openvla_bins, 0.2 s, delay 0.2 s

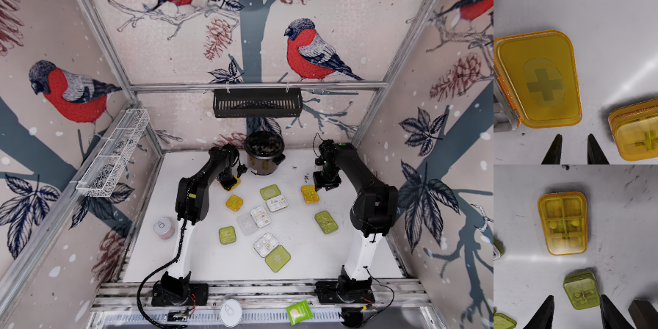R 337 110 903, 2 66 75, 100 -6 3, 42. L -98 114 1011, -1 63 78, 58 64 -50, 21. Camera 887, -1 -65 -76

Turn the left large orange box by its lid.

128 128 128 128 128 128 117 128 128 128 128 127 129 56
